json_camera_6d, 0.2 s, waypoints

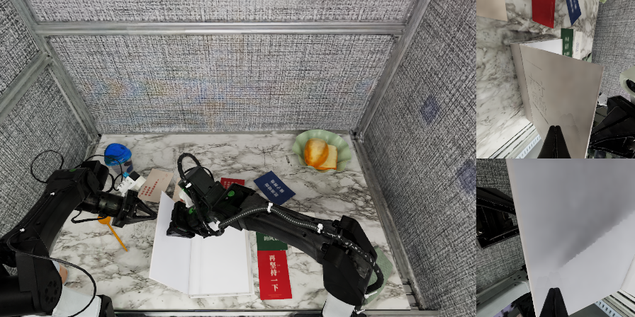R -175 191 723, -74 48 47, 67 46 58, 0. L -241 160 774, 82 34 46, 57 -53 -63, 0. Camera 888, 0 -64 -77
{"right": {"position": [-0.175, 0.191, 0.723], "rotation": [-0.058, -0.743, 0.667, 0.673, 0.465, 0.576], "gripper": 0.000}, "left": {"position": [-0.241, 0.160, 0.774], "rotation": [-0.030, -0.778, 0.628, 0.574, -0.527, -0.627], "gripper": 0.000}}

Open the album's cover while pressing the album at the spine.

{"right": {"position": [-0.160, 0.183, 0.728], "rotation": [-0.031, -0.766, 0.642, 0.701, 0.441, 0.560], "gripper": 0.000}, "left": {"position": [-0.273, 0.174, 0.790], "rotation": [-0.030, -0.766, 0.642, 0.560, -0.545, -0.624], "gripper": 0.000}}
